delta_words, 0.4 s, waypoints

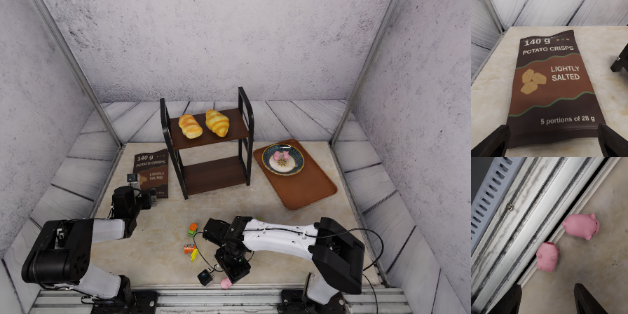R -27 810 206, -16 96 -22, -57 10 81, 52. L -396 800 515, -12 48 87, 99 4 11, 87. Camera 886, -1 75 66, 100 1 0

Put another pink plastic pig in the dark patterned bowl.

R left 12 down 44 near 15 cw 2 open 5 L right 0
